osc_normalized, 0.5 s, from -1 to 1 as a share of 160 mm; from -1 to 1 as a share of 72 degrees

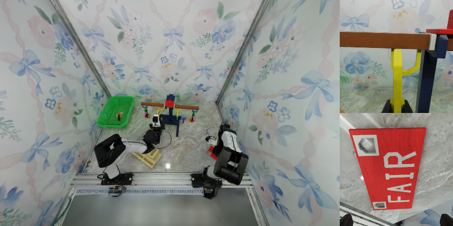R 176 -429 75, -11 -20 -97, 76 -65 5, 91. L 362 25 258, 98 -7 16, -8 -100 2, 12. Camera -121 -56 898, 63 0 -78, 0 -100 0

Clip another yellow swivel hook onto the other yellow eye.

[-0.004, -0.001, 0.001, 0.006, 0.001, 0.003, -0.99, 0.032, -0.006, -0.001, 0.004, 0.004, 0.000, 1.00]
